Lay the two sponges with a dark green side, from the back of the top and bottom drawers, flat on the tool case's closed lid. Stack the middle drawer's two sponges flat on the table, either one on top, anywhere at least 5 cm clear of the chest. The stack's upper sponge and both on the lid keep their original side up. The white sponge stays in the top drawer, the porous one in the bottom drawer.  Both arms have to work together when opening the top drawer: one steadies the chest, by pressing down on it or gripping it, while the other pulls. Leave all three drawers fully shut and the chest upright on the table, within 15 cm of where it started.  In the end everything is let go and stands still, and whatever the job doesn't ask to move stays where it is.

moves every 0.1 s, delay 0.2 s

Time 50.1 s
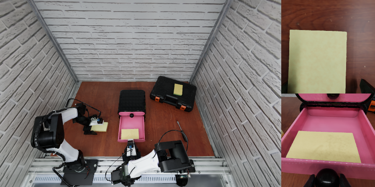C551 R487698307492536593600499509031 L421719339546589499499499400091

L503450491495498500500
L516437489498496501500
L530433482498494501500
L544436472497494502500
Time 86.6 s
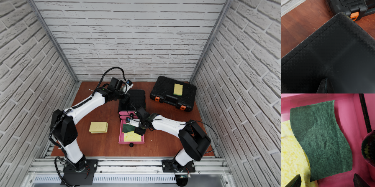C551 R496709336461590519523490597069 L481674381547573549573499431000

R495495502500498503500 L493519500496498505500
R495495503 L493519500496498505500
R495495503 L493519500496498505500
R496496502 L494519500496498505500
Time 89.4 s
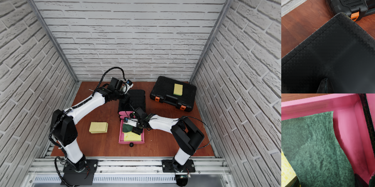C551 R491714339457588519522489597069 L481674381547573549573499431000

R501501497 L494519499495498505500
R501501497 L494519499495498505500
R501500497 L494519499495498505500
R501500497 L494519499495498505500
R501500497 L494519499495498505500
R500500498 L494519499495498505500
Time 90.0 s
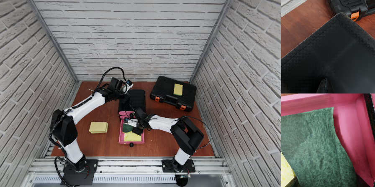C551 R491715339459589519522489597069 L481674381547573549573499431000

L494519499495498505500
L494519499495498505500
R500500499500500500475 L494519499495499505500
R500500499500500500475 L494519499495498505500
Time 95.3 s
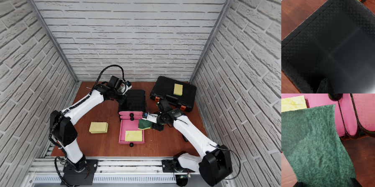C551 R527687337459588524528487595053 L471673371533584544570510430000

R534500574497545502490 L469468436529516520500
R533503578497550501490 L466475439527514521500
R534503577498552500490 L473484443527510519500
R535504574498553500490 L480490445527506516500
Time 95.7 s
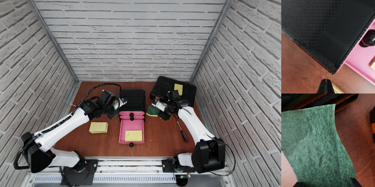C551 R539684359470588536562489578053 L460670345524580555549539422000

R535505570498553499490 L498504449525504509500
R537507567497554499490 L513513455522501502500
R538509564495554498490 L525523461518499498500
R539512559493554497490 L534528464515498494500
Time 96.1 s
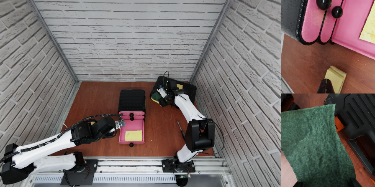C551 R546683383489588546591490541053 L459677323519573566524561425000

R539514555491553496490 L540532464513499493500
R540517551489552495490 L542535463512500492500
R532526547494540497490 L546536471508501487500
R526536542498529497490 L549539479504502483500
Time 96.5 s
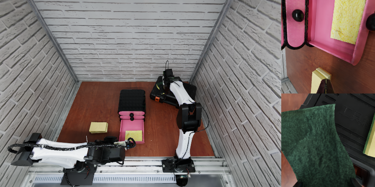C551 R553682409509589545600492495053 L467695308516568572508572431000

R517545520498516497490 L533533493502500487500
R510544515500508497490 L520526500502500493500
R508538501498504497490 L515508501502499493500
R508529497497503497490 L515497502502499491500
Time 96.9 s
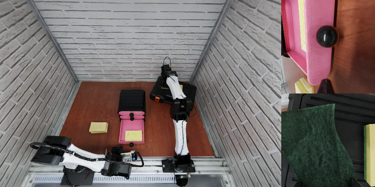C551 R557692421517588543597493476053 L472712303516566573504574433000

R508517495497503497490 L517489501502500490500
R508509496498503497490 L516488501502499491500
R508507496498503497490 L514488501502499492500
R508507496498503497490 L514488502502499492500
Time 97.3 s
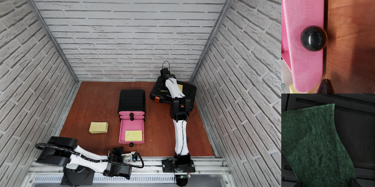C551 R557697421518589541597492476052 L472714303517566573504574433000

R508507496498503497540 L514488501501499492500
R508507496498503497540 L512490500501500493500
R508507496498503497527 L509492500500500495500
R508507496498503497500 L505495500500500497500
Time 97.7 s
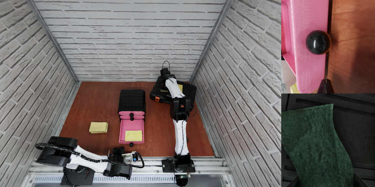C551 R557697421518589542597492476090 L474713303519564575507575434000

R506506496498502498500 L502496500
R504504498 L501498500
R502503499
R500502499
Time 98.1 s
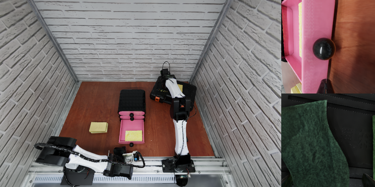C551 R559699420520589540596490474092 L476711303521563575510575434000

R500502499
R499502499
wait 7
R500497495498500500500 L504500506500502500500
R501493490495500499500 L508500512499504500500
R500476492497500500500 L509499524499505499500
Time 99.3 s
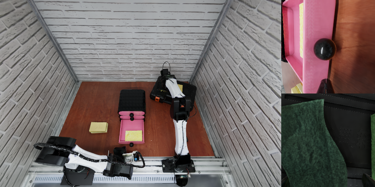C551 R559699420521589540596489473092 L476711303521563575509575434000

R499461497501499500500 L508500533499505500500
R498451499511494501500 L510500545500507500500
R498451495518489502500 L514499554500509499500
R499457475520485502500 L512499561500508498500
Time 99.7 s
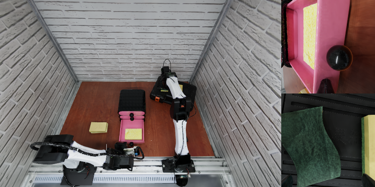C551 R559690419521589542596490473092 L477710314522563575508575434000

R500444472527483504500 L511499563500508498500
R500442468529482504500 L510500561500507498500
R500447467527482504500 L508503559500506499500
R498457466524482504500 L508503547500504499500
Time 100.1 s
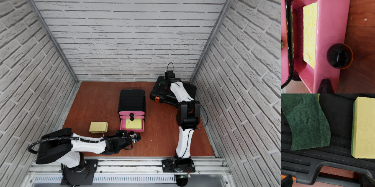C551 R561685402514585551599494484092 L475711335521563574509575434000

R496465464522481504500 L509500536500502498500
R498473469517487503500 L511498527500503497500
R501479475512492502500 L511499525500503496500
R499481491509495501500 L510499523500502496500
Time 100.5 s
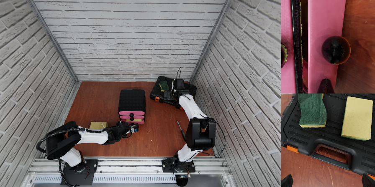C551 R564679385504577564600498496092 L474712347519565574507574433000

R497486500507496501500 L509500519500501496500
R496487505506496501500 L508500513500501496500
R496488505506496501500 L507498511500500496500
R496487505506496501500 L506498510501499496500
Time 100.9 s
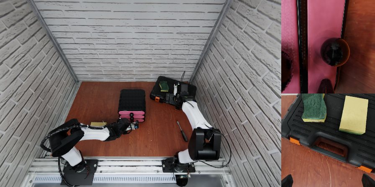C551 R564678382503575566600499497092 L474713351519566573506573432000

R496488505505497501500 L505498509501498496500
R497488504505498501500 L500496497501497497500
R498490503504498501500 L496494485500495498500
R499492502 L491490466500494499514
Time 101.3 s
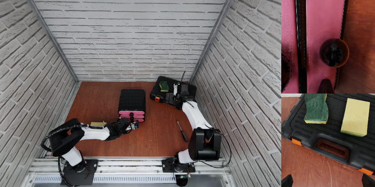C551 R564676383501573568600500499092 L474713351519566573506573432000

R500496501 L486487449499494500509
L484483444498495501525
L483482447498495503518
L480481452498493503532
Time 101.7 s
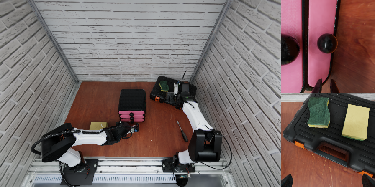C551 R563674383499571570600500501092 L474706339519564574508574434017

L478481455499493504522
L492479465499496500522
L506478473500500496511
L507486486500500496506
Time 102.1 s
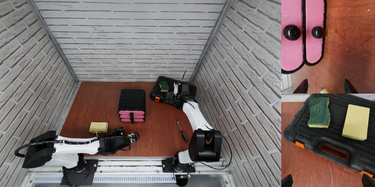C551 R563674383499571570600500501092 L472699323519564574507574434054

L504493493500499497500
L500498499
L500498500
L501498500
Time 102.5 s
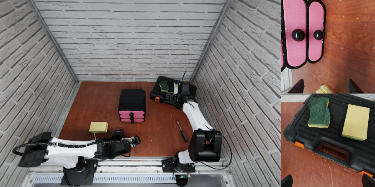C551 R563674383499571570600500501092 L473696320521564574507575434059

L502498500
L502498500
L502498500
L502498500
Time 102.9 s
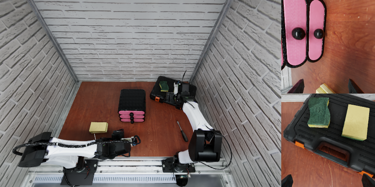C551 R563674383499571570600500501092 L473695320521564574509574434059

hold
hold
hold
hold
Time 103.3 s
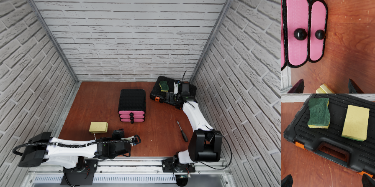C551 R563674383499571570600500501092 L474695320521563574510574434059

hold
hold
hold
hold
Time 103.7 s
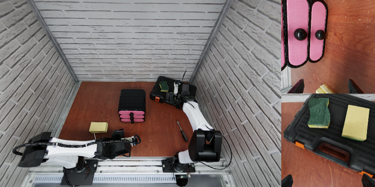C551 R563674383499571570600500501092 L474695320521563574510574434059

hold
hold
hold
hold
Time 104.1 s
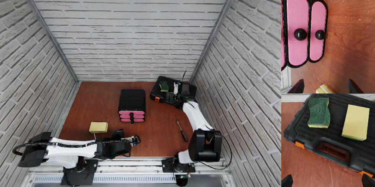C551 R563674383499571570600500501092 L474695320521563574510574434059

hold
hold
hold
hold
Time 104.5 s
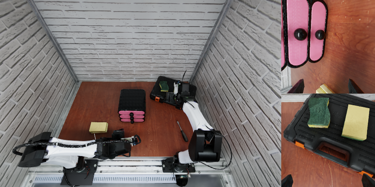C551 R563674383499571570600500501092 L474695320521563574510574434059

done
